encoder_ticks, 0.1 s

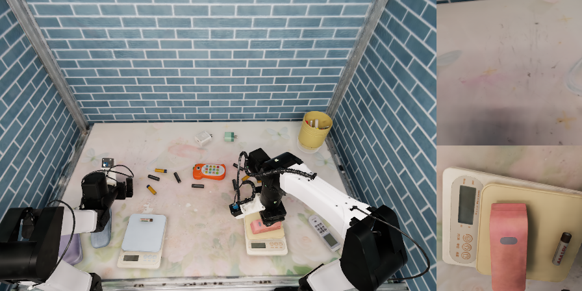R joints 28 83 66 -72 1 -73, 216 -191 134, 1 0 -100, 98 20 1, 61. L joints 0 88 24 36 -3 5, 387 317 92, 89 6 -46, 2 -99 -10, 93. Camera -143 -31 866, 66 -2 -75, -3 -100 1
2367,2995,2794,1233,2056,1218,61,2051,3050,2323,2463,2012,2101,93

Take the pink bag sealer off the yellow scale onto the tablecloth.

2368,2999,2797,1222,2055,1218,60,2051,3050,2323,2463,2012,2101,93
